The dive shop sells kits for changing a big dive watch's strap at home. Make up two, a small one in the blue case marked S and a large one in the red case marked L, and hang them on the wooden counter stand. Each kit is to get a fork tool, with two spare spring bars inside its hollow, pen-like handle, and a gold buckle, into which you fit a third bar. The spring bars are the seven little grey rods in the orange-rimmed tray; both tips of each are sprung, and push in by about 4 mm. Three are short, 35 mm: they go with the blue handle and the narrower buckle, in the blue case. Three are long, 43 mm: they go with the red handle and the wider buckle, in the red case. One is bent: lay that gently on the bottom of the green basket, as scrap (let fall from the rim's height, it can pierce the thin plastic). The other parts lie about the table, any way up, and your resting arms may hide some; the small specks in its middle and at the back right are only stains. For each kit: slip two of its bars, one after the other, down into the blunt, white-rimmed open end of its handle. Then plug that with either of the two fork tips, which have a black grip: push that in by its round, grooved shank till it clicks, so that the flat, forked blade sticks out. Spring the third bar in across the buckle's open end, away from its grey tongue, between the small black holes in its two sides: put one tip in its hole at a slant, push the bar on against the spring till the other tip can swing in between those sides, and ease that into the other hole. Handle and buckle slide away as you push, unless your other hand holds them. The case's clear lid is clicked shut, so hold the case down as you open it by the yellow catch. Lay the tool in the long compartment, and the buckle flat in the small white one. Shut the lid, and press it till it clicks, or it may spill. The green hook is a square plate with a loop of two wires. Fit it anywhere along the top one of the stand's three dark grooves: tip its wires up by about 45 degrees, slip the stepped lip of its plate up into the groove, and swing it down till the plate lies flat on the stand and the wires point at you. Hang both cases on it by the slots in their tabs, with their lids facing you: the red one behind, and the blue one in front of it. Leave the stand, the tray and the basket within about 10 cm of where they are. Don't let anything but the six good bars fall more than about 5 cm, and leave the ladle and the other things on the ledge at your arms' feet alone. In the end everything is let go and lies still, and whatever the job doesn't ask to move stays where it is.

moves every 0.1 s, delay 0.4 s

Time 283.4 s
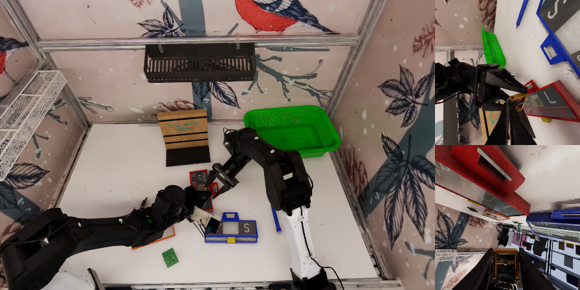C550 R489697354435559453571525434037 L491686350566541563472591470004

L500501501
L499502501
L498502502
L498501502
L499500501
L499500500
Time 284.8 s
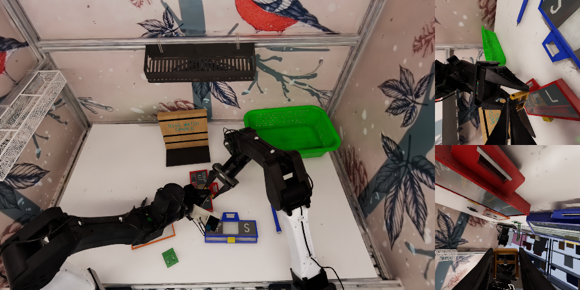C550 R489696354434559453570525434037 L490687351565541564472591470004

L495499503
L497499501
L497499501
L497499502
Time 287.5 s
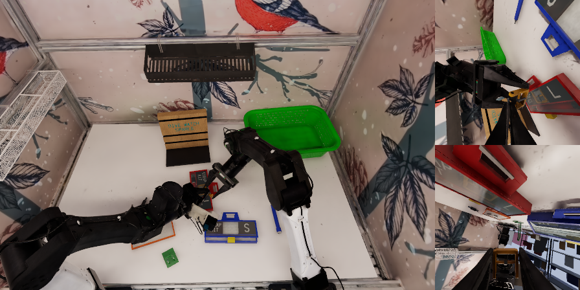C550 R488696354433558453570526433037 L489686352564541565466591476004

R502503502 L498501504505497504497
R502503502 L498501504505497503497
R502503502 L498501504504497502497
R501503501 L498501504504497502497
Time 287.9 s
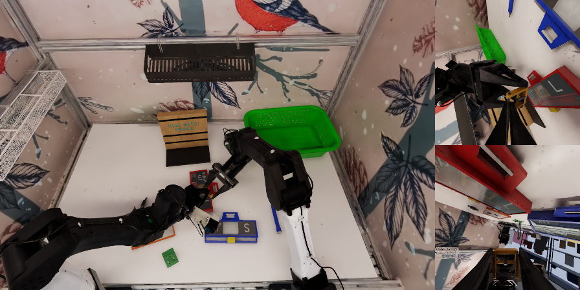C550 R488696354433557452570525433037 L488686352560541568459590483004

R501502501 L498501504503497501497
R500502501 L498501504503498501497
L498500504
L498499503
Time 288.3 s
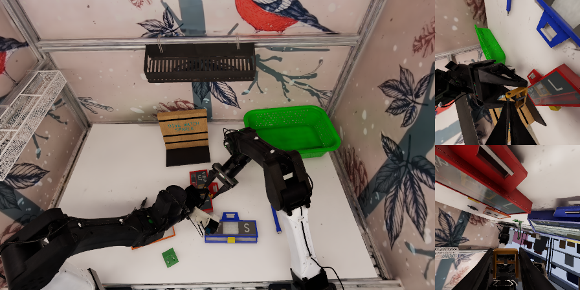C550 R488696354433557452570526433037 L488686352559541569457589484004

L498498502
L499498502
L499498502
L501499500501498499497
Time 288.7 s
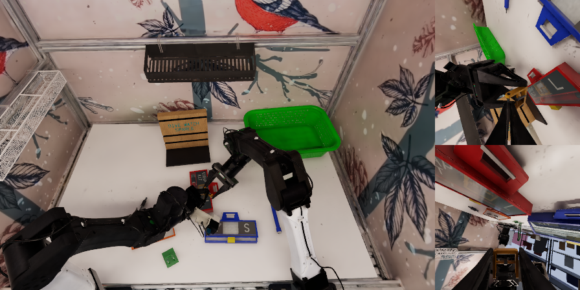C550 R488696355434558453570526434037 L488687353558540571456589486004

L503500498501497499497
L503500498501497499497
L505500496
L507501494500498499497
L507501493
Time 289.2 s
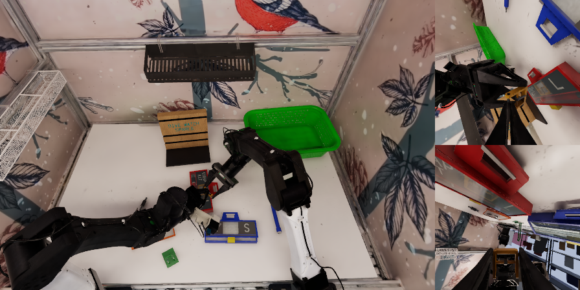C550 R488696355434558453570526434037 L488687353557540572456589486004

L506501494
L506500495498501497497
L506500495498502497497
L506500495498502497497
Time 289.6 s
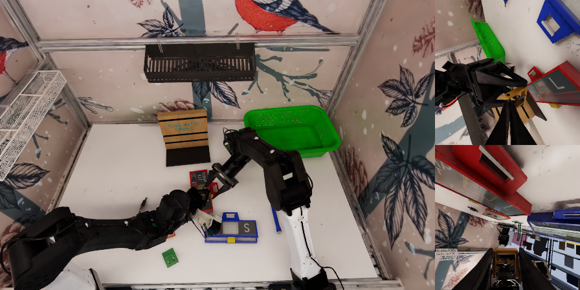C550 R489697354435559453571525434037 L489687352553539575455588487004

L506500495497502497497
L506500496498502497497
L505500496498503498497
L505500496499503499497
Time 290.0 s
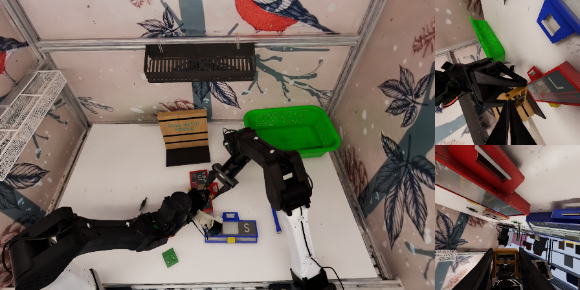C550 R489697354435559453571525434037 L489687352553538576455588486004

L505500496499503499497
L505500496499503499497
L504500497499503500497
L504500497
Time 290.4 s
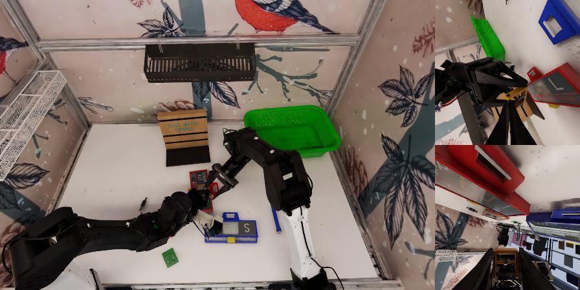C550 R489697354435559453571525434037 L489687352553538576457589485004

L504500497
L503500498
L502500499
hold
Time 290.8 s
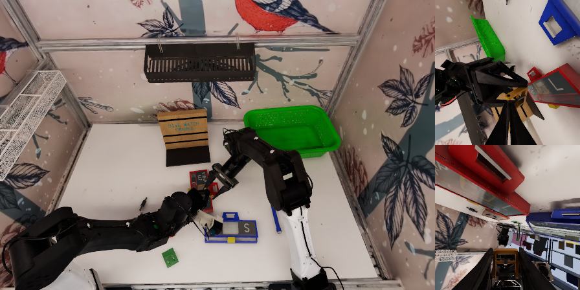C550 R489697354435559453571525434037 L489687352553538576457589485004

hold
hold
L501499499
L502500498
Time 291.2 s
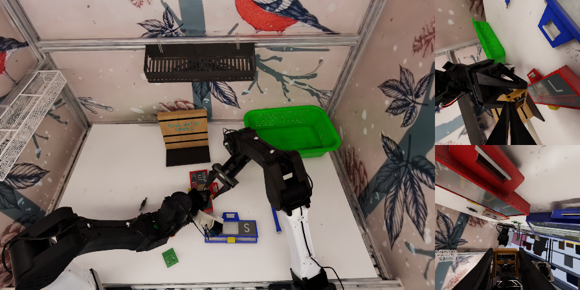C550 R489697354435559453571525434037 L489688352554538575457589485004

L502500499
L502500499
L502500499
L502500499
L502500499
L502500499
L502500499
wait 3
L501499500500500499514
L501499500500500499510
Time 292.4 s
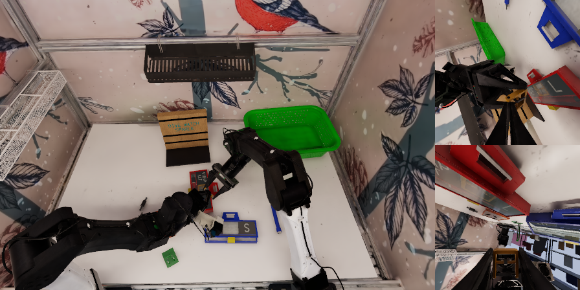C550 R489697354435559453571525434038 L490688351554539575457589485004

L501499500500500499507
hold
L499501500
L499501500
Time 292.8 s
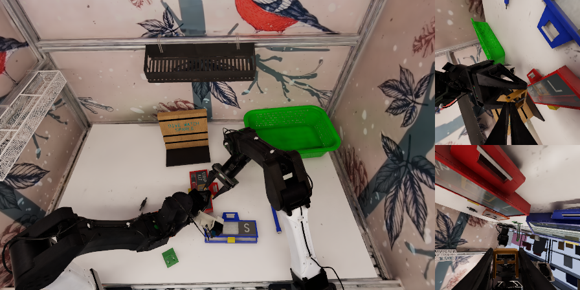C550 R489697354435559453571526434038 L490687351554539575457589485013

L492494492
L485487484
R513500496506499496490 L485483480499496494500
R525501492513496492490 L487481479498493488500
R536501488519494488490 L490504482493488487507
R541495491525492487490 L490523485488484488507
R542494494529491487490 L490523486487482486510
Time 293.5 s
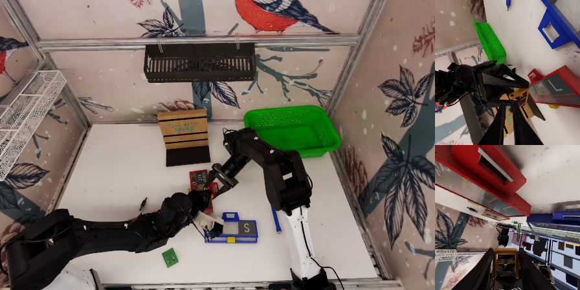C550 R489697354435559453571526434038 L489683349556536575460591487013

R543497494529491486490 L490519488488480483507
R545501494528491485490 L489513488489479481509
R545502495528490485490 L489510488489479480506
R545501497528490485490 L489510488489478480509
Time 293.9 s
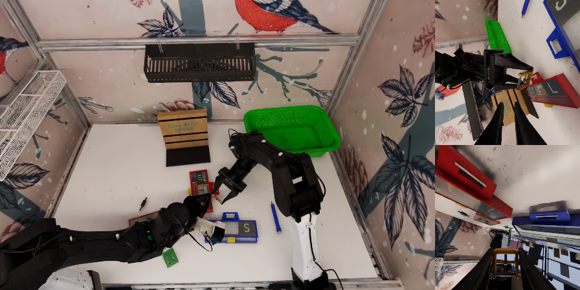C550 R499697350444573460577527442037 L490682342553533578474594478020

R545501497528490484490 L490510488490478480507
R545501498528490484490 L491511488490478481509
R545501498528490484490 L492510489490478481506
R545502499528491483490 L494507490490478481508
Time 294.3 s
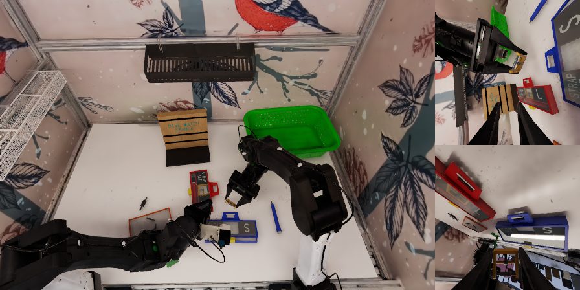C550 R511698345456586475584529454037 L491683337547531583497594467029

R545502500529491483490 L494507489490478481506
R545503501529491483490 L494509488490478482509
R545503502529491483490 L493511487490478483507
R545505503529491483490 L492513487490478484509
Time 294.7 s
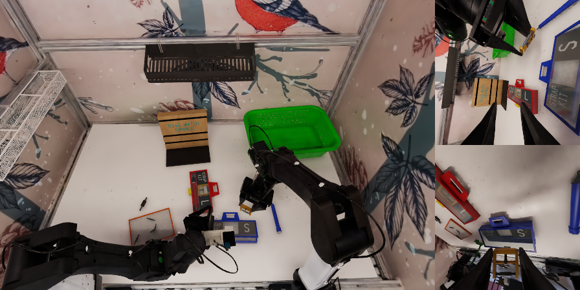C550 R524698341469595492591527467037 L493685332539530587523589460037

R545505504529491483490 L491514487490478485506
R545507505529491482490 L490516486491478485507
R544507506529491482490 L490517486491478486500
R543509507529491482490 L489517486492478487500
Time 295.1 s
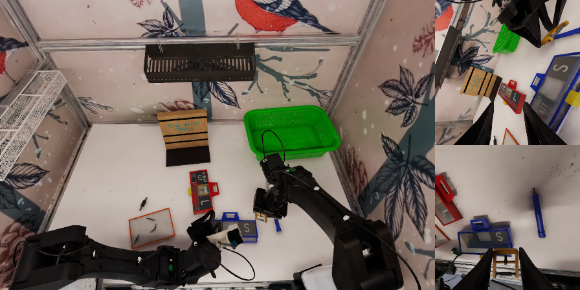C550 R536699337481597512596521480037 L497684327531531590549576457047

R543509507530491482490 L489517486492478488500
R531503512524493486490 L488517487493478488500
R518496516517495489490 L487517487494478489500
R508490520512496492490 L486519487494478489500
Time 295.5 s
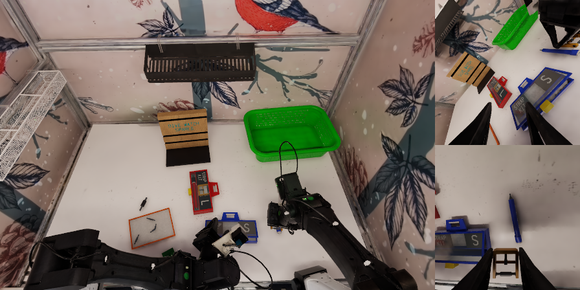C550 R549704333491594532599512491037 L502687321523536590571557459052

R506492517509498494490 L486518488495479489500
R505492514509499495490 L487520489495480490500
R505492514509500496490 L488522490494480490500
R505494511507500497490 L490528492493481490500
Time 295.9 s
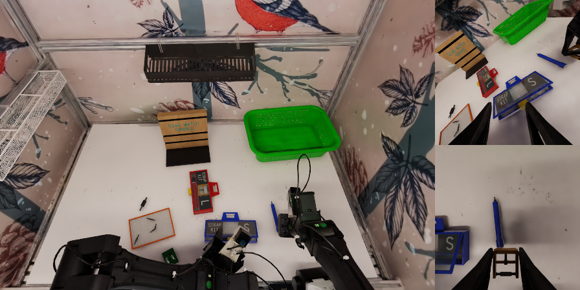C550 R556706333497589545600505497037 L507690315515542589588535468052

R503496507505500498490 L490533492493482490500
R502499504 L487536497493484493500
L485535501494487496500
L484530504496490499500
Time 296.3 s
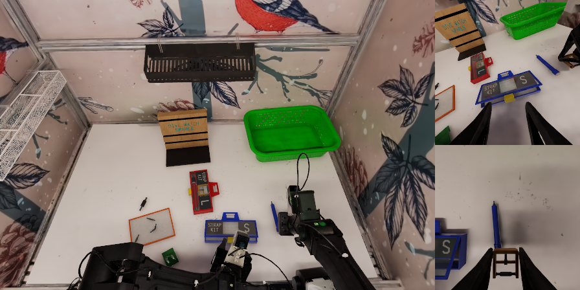C550 R556705336499587549600502499038 L511696311509547588598513484052

L485525506497492501500
L485521506498494503500
L484516510499496506500
L482511514501497508500
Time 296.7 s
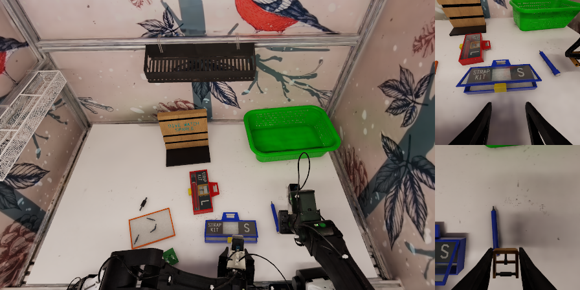C550 R557704337500586551600501499038 L512705310505553585600496496052

L481509516501498510500
L479509516502498512500
L477510515502499514500
L476510515502500515500
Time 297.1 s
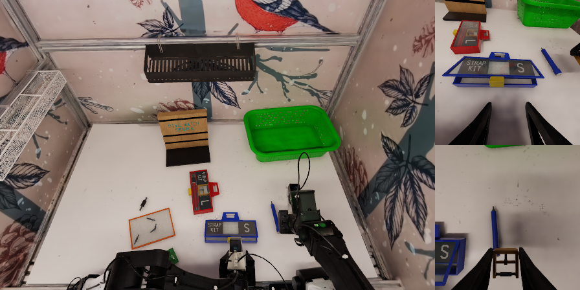C550 R557705337500586551600501499038 L514708310507555583599488500052

L476510513501501515500
L475510510501501516500
L476509507501501515500
L477507505501500515500
